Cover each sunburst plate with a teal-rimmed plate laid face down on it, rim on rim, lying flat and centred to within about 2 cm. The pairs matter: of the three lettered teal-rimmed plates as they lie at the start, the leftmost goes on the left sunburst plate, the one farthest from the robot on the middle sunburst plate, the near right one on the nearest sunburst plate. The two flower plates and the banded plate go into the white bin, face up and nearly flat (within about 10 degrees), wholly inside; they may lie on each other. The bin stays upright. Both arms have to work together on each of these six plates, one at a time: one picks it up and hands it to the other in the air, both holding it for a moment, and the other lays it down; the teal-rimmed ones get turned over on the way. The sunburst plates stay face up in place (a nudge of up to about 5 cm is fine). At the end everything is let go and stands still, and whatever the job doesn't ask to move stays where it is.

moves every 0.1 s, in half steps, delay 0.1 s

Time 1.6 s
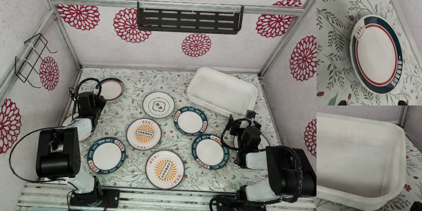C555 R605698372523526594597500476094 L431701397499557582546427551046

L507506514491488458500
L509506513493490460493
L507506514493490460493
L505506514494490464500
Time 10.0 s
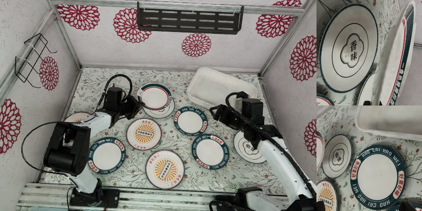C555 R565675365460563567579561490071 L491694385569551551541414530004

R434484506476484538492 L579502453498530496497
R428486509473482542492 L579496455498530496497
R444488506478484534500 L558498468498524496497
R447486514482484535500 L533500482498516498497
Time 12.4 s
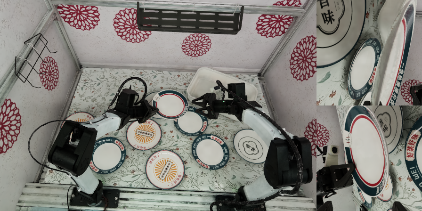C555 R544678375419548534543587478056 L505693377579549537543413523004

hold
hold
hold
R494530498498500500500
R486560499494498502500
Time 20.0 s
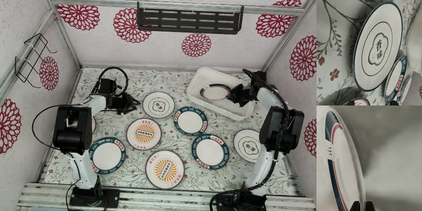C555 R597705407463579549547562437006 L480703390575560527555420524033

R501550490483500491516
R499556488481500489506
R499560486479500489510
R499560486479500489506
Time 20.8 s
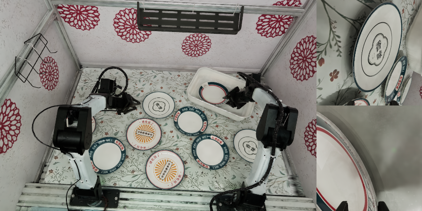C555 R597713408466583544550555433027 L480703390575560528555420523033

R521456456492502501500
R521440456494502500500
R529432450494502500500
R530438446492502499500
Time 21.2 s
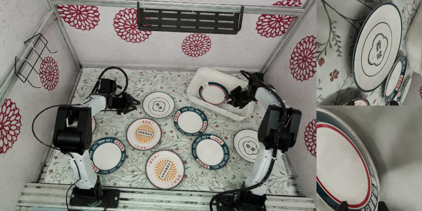C555 R599707405467583544550556434027 L480703390575560528555420523033

R523454448490502499500
R521460452490502499500
R517464455490500499500
R517464457490502501500
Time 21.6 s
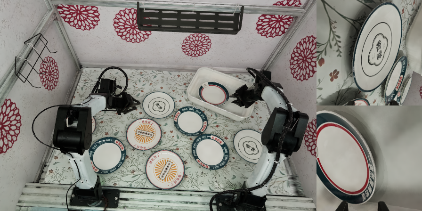C555 R602702402467584544550555433027 L480703390575560528555420523033

R519464459492502501500
R515466461492502501500
R514468463492502501500
R512470465492502499500
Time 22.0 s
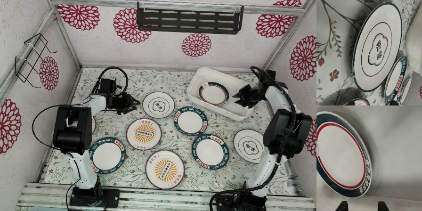C555 R604699400468584544550554432027 L480703390575560528555420523033

R512470465494502498500
R512470465494502498500
R510474467494502500500
R508482469492502501500
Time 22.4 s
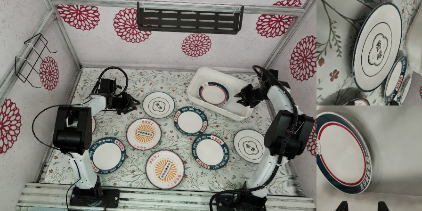C555 R605697399468584544550555433027 L480703390575560528555420523033

R504486472492500501500
R504486472492500501500
R504486474492502501500
R504486474492502501500
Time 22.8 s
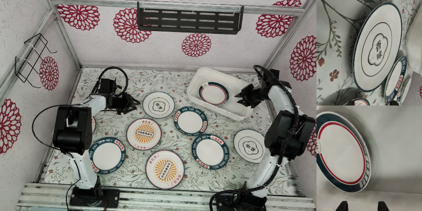C555 R605696398468584543550554432027 L480703390575560528555420523033

R505488478494502500500
R503490484
R501496490
R500502496
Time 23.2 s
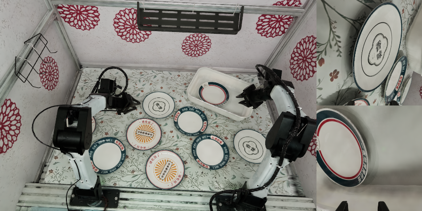C555 R606694395468585542549553431027 L480703390575560528555420523033

R500504498
hold
R502504502
R502504502
R502504502
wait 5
L516526501498500498500
L530552502
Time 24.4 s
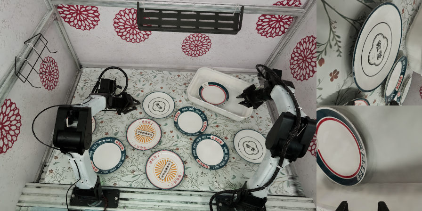C555 R606694395468585542549552431027 L480703391575560528555420523033

L530552500
L530556494
L528550496
L524548500
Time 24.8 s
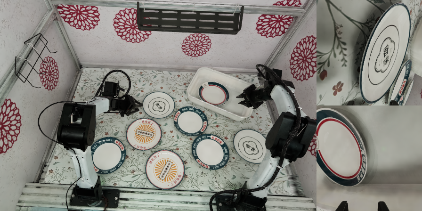C555 R606694395468585542549553431027 L483710392576559528554419524033

L522550499
L518546495
L516538495
L516532497
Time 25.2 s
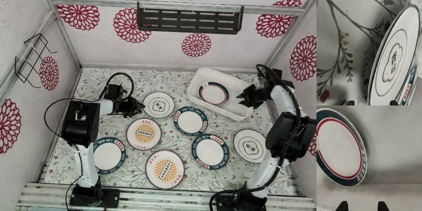C555 R606694395468585542549553431027 L485716393576559528554419524033

L518528501
L528520506500500500500
L535512512502500500500
L537512510
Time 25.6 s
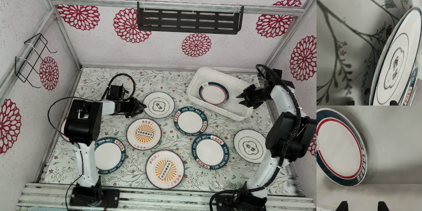C555 R606694395468585542549553431027 L489717395576557529553418522033

L533514508
L526514504
L522514503
L516514499496500502494
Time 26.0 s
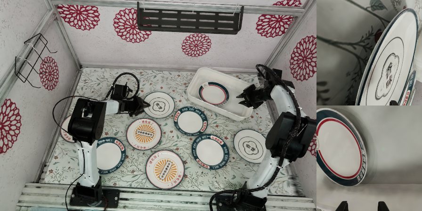C555 R606694395468585542549553431027 L493717397577557530553418522033

L514514497496500502494
R473492486500492506500 L512512497498500502469
R448482473501486510500 L514510495498500502472
R427464465505480516507 L514500493498502502490
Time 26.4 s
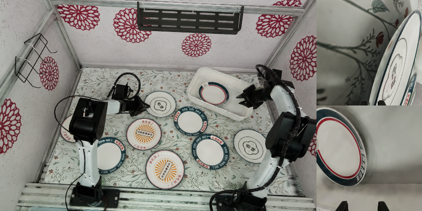C555 R605696394467585540550552430027 L494717398577556530552417521005

R415436464513478519507 L507500487492500505500
R405416464521474521500 L505494486492500507500
R426428473519480517500 L505494484492498507500
R426440473517480517505 L497478482494500504496
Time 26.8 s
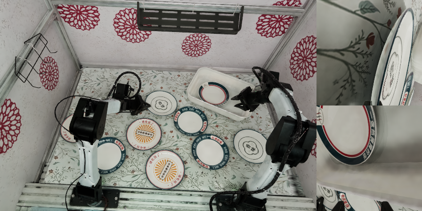C555 R595689388457581541552559438033 L494717398577557530552418522004

R420450471517478519505 L491460481498502504496
R408450466519476521500 L487442481
R424452477519480517500 L491444485
R424450477521480519506 L495424488508506497496
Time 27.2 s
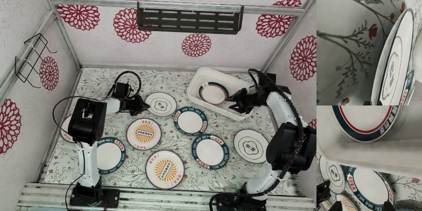C555 R584685383448575540553565446038 L493715395575560526554420526004

R422454473522478523506 L496404494512508495496
R407458462522474525500 L496386496514510493496
R426458473519478521500 L500396498515510491496
R433458481521478521506 L527398484515518489496
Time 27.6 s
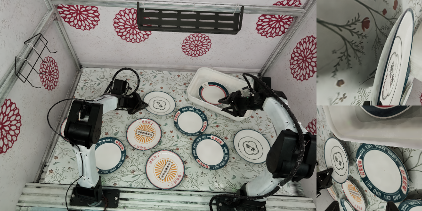C555 R574683378438568539552573455044 L491707395575560527555420526004

R437464484524478522506 L550406467511524485496
R426470475524474524500 L567402455509530483496
R437470480519478521500 L562408462511528483496
R447464492521478519500 L573424459511526483496
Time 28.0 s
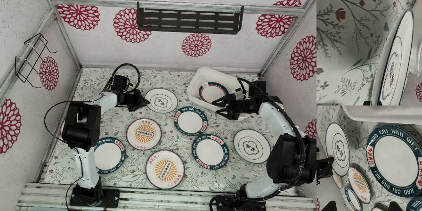C555 R566683375430561537549579463049 L496701392578558521554419522004

R460464499523480518500 L575446459511524483496
R462470497521478519500 L579460457509522483496
R464476494517480519500 L574464461509520483496
R470478494513484515500 L562464466509516483496
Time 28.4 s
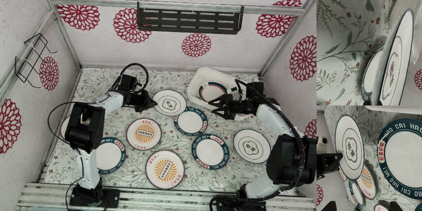C555 R563680375424553537546585473049 L506699387582556515554417517004

R476484496509488511500 L550464475509514485496
R480488495505490508500 L545464477509512485496
R482490495505492508500 L541464479509512485496
R482490495502492506500 L537466479507512487496
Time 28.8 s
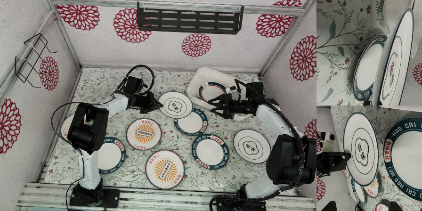C555 R562679375422551537545586476049 L511698385583554513552416514004

R484492495502494506500 L535468480507512487496
R486492495502494506500 L533468480507512487496
R492494499 L533468482507512487496
R496498498 L533468482507512487496
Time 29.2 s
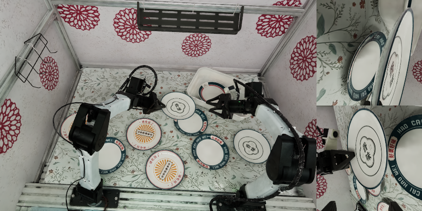C555 R560678375420548535543588478049 L514697384584553512552416513004

L527470484507512487496
L521470489507510489496
L517472491507508489496
L517472491507508489496
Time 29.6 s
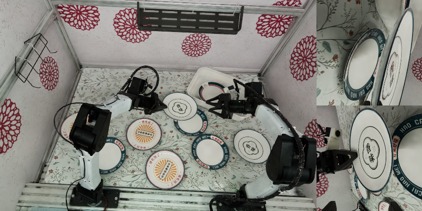C555 R560678375419548535543588479049 L515697383584553511552415512004

L517472491505508490496
L517472491505508490496
L513474491505508492496
L510478493506506494496
L506482496504504496496
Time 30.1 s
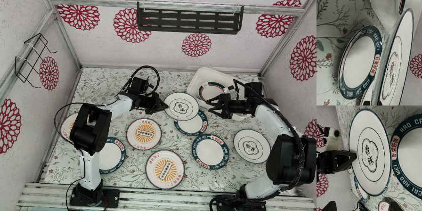C555 R560678375419548535543588479049 L517695382586550509549414510004

L502484500
L500488500
L500488502
L500490502
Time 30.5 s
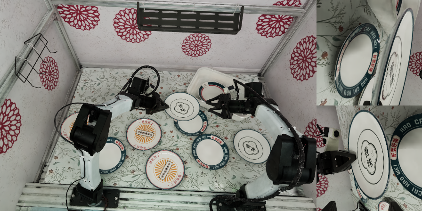C555 R560678375419548535543588479049 L517695382587549508548413509004

L498490502
L500492502
L500496502
hold
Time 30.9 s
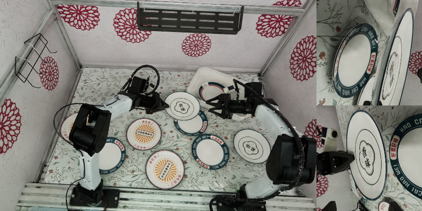C555 R560678375419548535543588479049 L517694382587549509548413508004

hold
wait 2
R492528505494504498500
R484554507490506499500
R485556509490506499500
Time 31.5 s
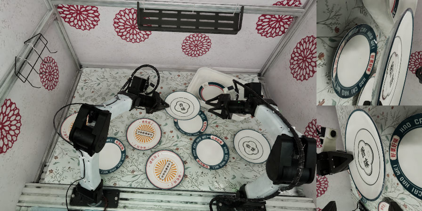C555 R558681374419548534543588478049 L517693382587549509548413508004

R481552517492506501500
R480540525496508500500
R476534526498506500500
R483524521498506498500
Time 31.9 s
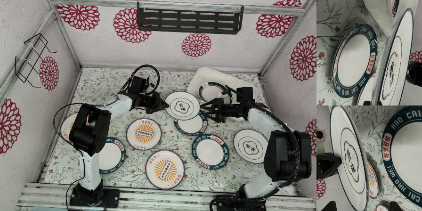C555 R554689375419549532542587473049 L517693382587549508548413508004

R488518523500506498500
R489514521502506498500
R487516519
R487518515
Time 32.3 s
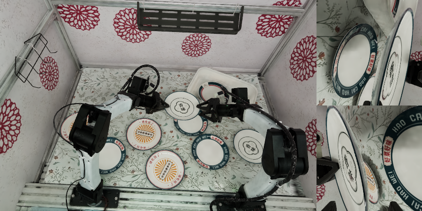C555 R551690377419549533542587473049 L517693382587549508548413508004

R489516517
R495514514
R497510512498504500480
R501508510498504500480
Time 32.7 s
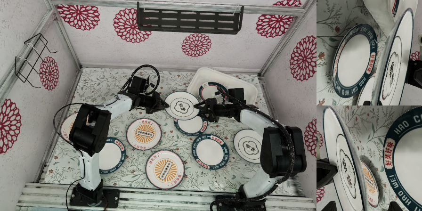C555 R549692378419549533542587473041 L517693382587549508548413508004

R499508508500502500460
R496506506500500500469
R494506504502498500488
R492498503
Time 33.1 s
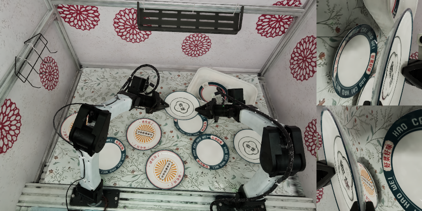C555 R549693378420549534542587474004 L517693382587549509548413508004

R492498503
R492498503
R492498503
R492498503
R492498503
R492498503
R492496503
R494496502
R494496500
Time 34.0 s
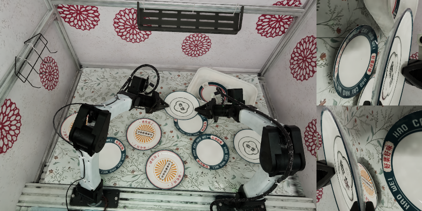C555 R549693379420549534542587475004 L517693383587549509549413508004

R494496500 L502500496
R496496500 L502500496
R496496500 L502500496
R496496500 L504500496
R496496500 L504500496
R496496500 L502500496
R496496500 L502500496
R496496500 L504500496
R496496500 L502498496500500498516
R498494500 L500498496500500498516
R498494500 L492492495500500500531
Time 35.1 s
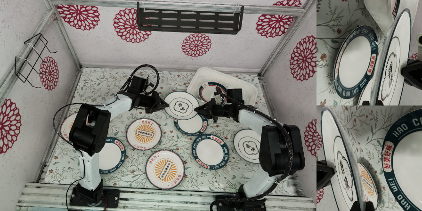C555 R546693378419549532541587472004 L518693382587548509548412507019

R512494505506500500496 L474490500500498502519
R517494509508500499496 L448480504500496504511
R517494507508500499496 L430476501498496504500
R524464500510498499496 L410470498496494504500
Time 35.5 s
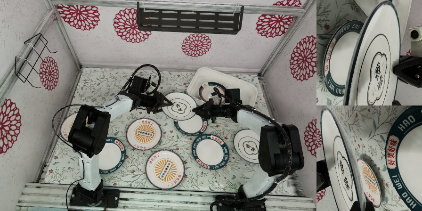C555 R545692377418547531541588474004 L518689380588546508546411503038

R538436493512498499496 L396464499496494504500
R549416487510500499496 L403468493492496507500
R550400475510498501496 L415480488488498507500
R548400467506498502496 L427486485484498507500
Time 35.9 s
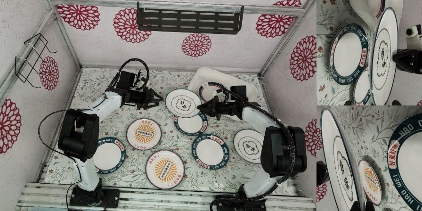C555 R553684379419547534541588477004 L506681381589545510545411502038

R554412466500504498496 L445494488486498507500
R560426470495510492496 L459498491488498507500
R564434472491514491496 L470502494490498507500
R544454475493510492496 L474504498492496507500
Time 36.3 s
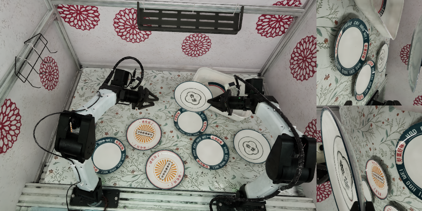C555 R562672378421547539541588476004 L502680380588546508546411504038

R551464485491514491496 L474504502492494505500
R562472494487518489496 L474504502492494505500
R574468503487522487496 L476504504494494504500
R583476518485528487496 L484502501496496504500
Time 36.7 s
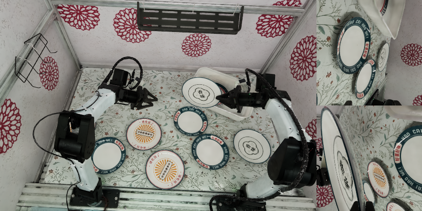C555 R571664379426550544542586472004 L500680380588547508547412506038

R582496527479528487496 L492502499
R580510533475530490496
R577524543479532489496
R569532549483532489496 L498502504
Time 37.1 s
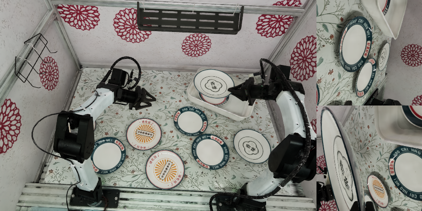C555 R583661386435556551542583463004 L499680379588548508547412507038

R566536558489530487496 L498502504
R554528553493524488496 L498502504
R546534557495524488496
R536544560497524488496
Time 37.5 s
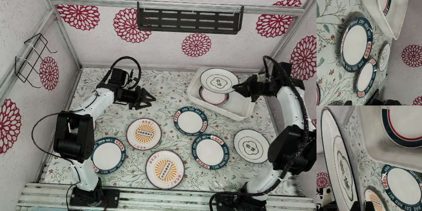C555 R590667393442561554541579454004 L499680379587548508548412507038

R531554570497526486496
R527568568495524488496
R518578565495520488496
R510580561495518490496
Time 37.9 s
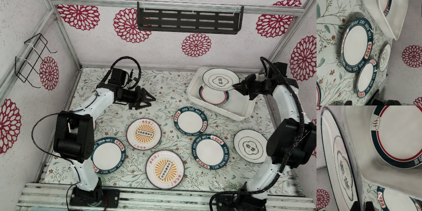C555 R594677403450565557539576448004 L499680380587548508548413508038

R509564547497516490496
R506570534489510485496
R503578522483506479496
R501584516476504476496
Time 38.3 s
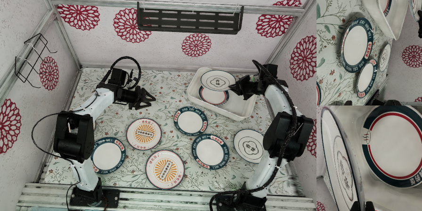C555 R594687409454569556540572444004 L499680380587548508548413508038

R501582510474502474496
R504570502480502477496
R508562497489502483496
R512544493495504486496
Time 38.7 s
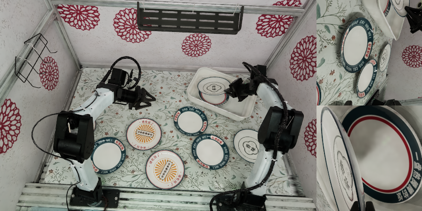C555 R593698410460577549545564438004 L499680380587548508548413507038

R510534493497504490496
R508530495493502488514
R506526498489502487511
R506534500487502485516
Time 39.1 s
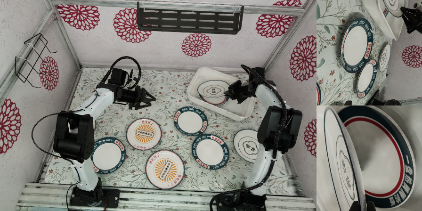C555 R594700410461578549546562437015 L499680380587548509548412507038

R504548496483502483507
R501558490481502483510
R501564488479502483506
R507540483485502487500
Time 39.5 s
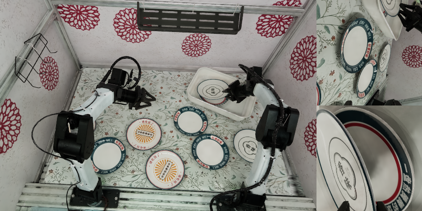C555 R593705411464581546549558435027 L499680380587548509548412507038

R511514481489502489500
R518484473493502492500
R524466466494504494500
R528448462496504494500
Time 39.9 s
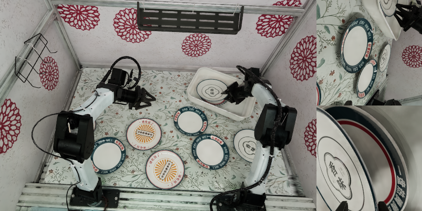C555 R593707410464583543550556433027 L499680380587548509548412507038

R528430462500502494500
R519408459504496496500
R509400455504490500500
R501416454500490500500
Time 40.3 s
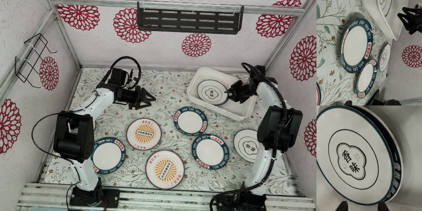C555 R595696407463581545550558436027 L499680380587548509548412507038

R478436441496486502500
R457456429494484502500
R442462420492482505500
R451476427490486503500
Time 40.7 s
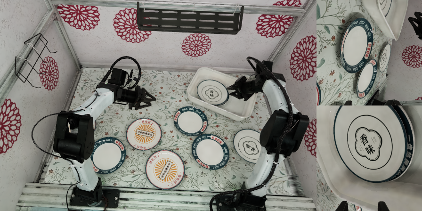C555 R592686402457579545553562442027 L499680380587548509548412507038

R437482432492486503500
R429490433494488502500
R421490427496488504500
R442486450498494502500
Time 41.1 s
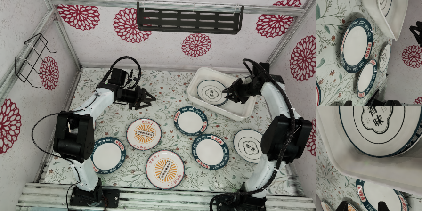C555 R581683393451578540556563446027 L499680380587548509548412507038

R447486455500496502500
R447494451500496500500
R434502436498494500500
R444498448
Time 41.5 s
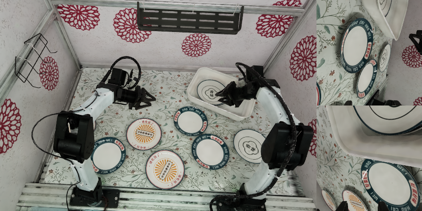C555 R571682387447576539557565450027 L499680380587548509548412507038

R447496453500496500500
R447502453500498498500
R438512442498498496500
R430512439498496496500
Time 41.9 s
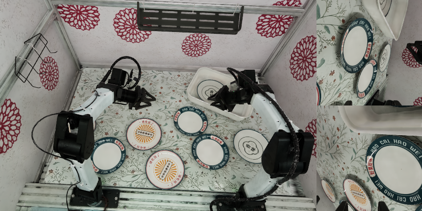C555 R560681380443574536558567454027 L499680380587548509548412507038

R432510442500498496500
R438512448500500496500
R463514462500506494500
R464514464500506494500
